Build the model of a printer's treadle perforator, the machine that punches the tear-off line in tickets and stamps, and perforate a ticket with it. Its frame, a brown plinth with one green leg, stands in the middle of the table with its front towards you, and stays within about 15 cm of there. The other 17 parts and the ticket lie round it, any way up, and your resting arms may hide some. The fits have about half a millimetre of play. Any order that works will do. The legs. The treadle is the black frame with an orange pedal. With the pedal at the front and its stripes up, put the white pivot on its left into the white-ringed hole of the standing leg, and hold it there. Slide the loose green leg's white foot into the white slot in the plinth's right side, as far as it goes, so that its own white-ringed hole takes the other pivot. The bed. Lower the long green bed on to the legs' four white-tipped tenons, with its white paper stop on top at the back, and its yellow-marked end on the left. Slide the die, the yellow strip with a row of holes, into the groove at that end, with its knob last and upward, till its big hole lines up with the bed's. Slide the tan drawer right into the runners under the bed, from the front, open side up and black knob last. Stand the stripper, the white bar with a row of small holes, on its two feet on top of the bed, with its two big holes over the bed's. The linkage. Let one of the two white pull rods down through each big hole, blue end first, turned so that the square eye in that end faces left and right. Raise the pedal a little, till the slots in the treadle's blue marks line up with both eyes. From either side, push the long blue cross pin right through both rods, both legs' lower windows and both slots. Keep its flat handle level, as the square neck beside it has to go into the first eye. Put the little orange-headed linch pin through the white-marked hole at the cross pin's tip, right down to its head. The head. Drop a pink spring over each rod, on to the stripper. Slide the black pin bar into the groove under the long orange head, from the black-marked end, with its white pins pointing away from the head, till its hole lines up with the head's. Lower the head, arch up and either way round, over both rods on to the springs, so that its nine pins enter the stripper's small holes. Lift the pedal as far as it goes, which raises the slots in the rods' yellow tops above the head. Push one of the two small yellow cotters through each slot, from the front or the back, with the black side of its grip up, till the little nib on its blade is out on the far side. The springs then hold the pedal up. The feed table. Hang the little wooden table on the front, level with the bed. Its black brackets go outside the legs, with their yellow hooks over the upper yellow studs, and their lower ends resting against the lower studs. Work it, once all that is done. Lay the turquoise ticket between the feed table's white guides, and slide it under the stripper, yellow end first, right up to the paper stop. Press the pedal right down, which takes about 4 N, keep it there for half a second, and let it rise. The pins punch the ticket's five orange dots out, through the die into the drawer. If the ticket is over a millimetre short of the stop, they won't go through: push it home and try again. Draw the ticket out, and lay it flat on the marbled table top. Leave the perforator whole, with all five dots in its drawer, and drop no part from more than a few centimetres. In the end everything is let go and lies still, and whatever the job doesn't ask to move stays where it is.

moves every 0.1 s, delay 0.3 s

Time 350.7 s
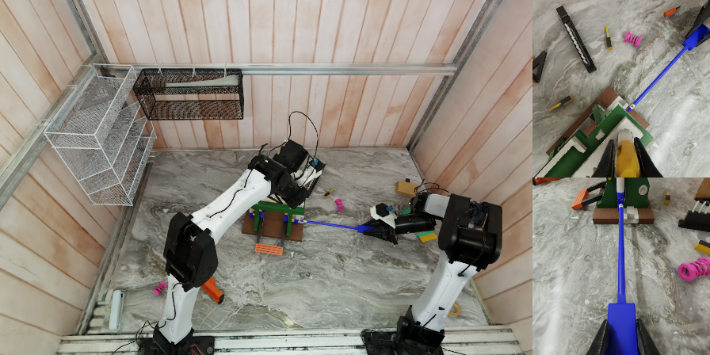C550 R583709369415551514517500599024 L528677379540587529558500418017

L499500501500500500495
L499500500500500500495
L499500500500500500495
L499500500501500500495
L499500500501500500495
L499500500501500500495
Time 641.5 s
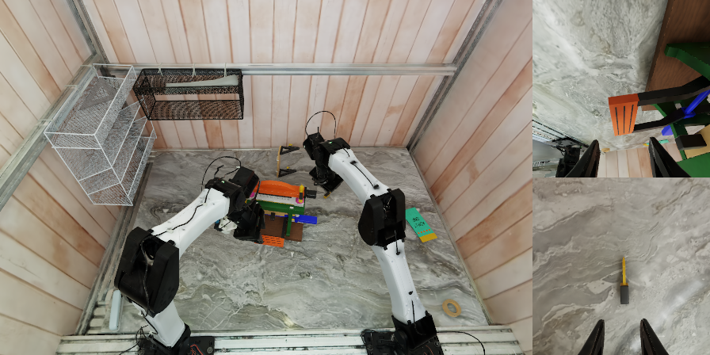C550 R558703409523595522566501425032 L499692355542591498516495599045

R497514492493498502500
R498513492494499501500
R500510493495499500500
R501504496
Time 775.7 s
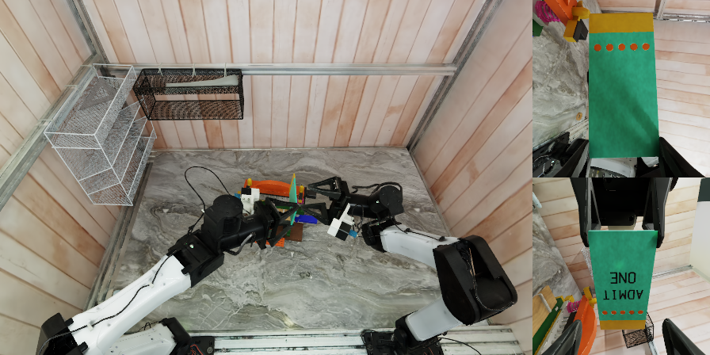C550 R527647359401485507516403519073 L520643344587523544515403519059

R503501494
R503500495
R502498497
R501498498
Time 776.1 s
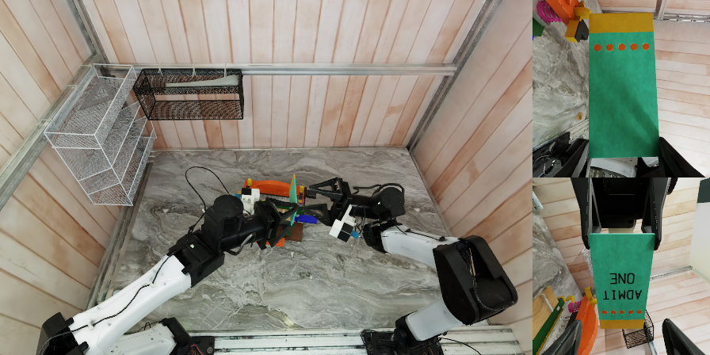C550 R527648358401485507516403519073 L520643344587523544516403519059

hold
hold
hold
hold
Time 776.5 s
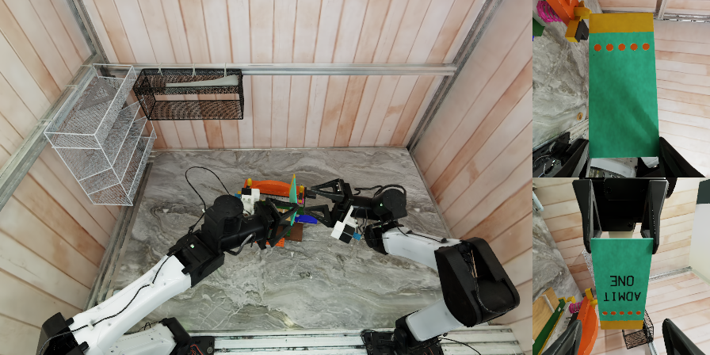C550 R528647357401485506516403519073 L520643344587523544516403519059

R502514507480503496500 L480532494498498522490
R504528514460505491500 L461565487495495545490
R512528513443509490500 L453564483497495554490
R518526511434513491500 L451543482501497553490
R528500500439517497500 L456523483505502549490
R536478490446520501500 L460518487506505548490
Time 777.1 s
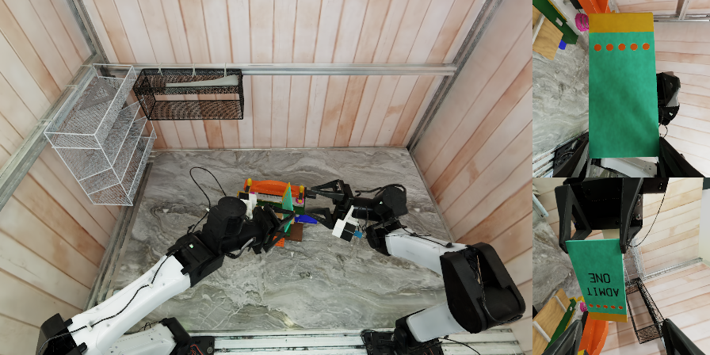C550 R529650357401490510513407535073 L516654342580542544535409523059

R538457486461522507500 L464522491505508549490
R537445486473523512500 L466525493505510549490
R527467503472523513500 L477519502508511543490
R520491520467523514500 L488511509511512537490
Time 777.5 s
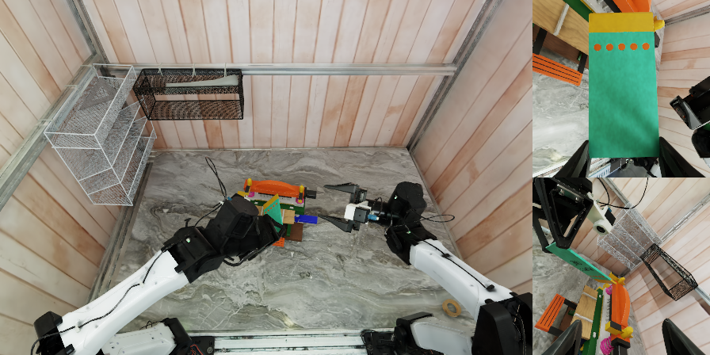C550 R539645355404501528521434572073 L508659338558568545570430516059

R506521539465518511500 L490514510509512534490
R496538548467515509500 L488520507505511533490
R486552548470510505500 L485524508504508531490
R480558543474507503500 L484524510504507528490
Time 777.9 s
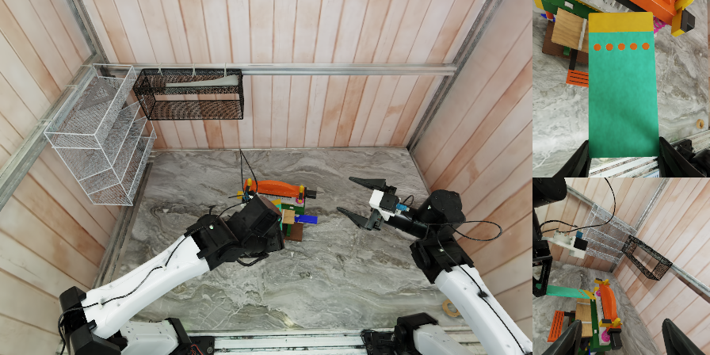C550 R547632352412497548544455577073 L507665339536582544591459501059

R481554533479507502500 L484521513506505523490
R482547528484506502500 L484519515507505520490
R485537522488506502500 L486517515506504516490
R487530521491506503500 L488518515506503513490
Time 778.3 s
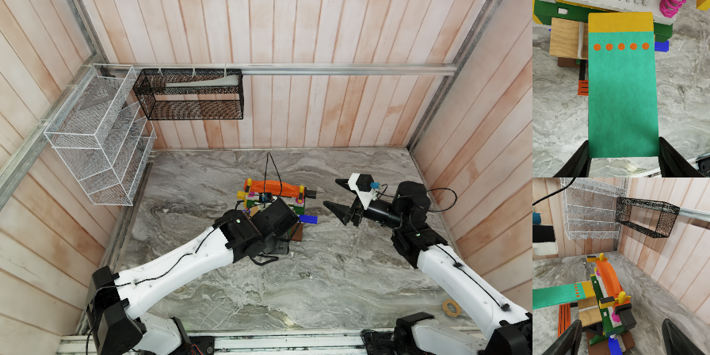C550 R543652366418514555554487583073 L507673342519588544598483491059

R488525517493506503500 L489512510504502510490
R488524515494505502500 L488506507503500508490
R488525513495505502500 L488501505503499507490
R488526513495505502500 L488501504502498507490
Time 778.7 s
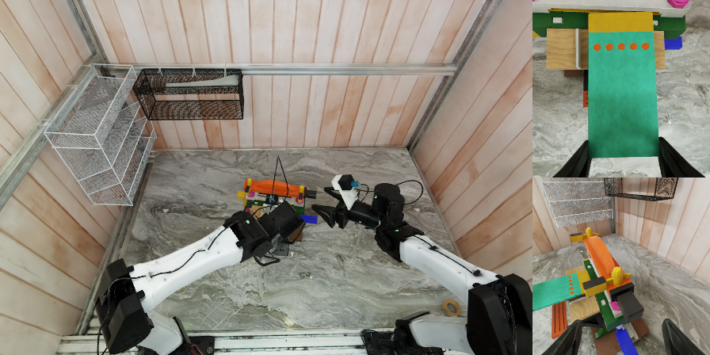C550 R539667372421525557559503581073 L507679345513587547598493484059

R491516509497503502500 L488502503502498507490
R494505507 L487502502501498507490
R495495505504501502500 L488502501500498506490
R495494504504500501500 L490503500500498505490
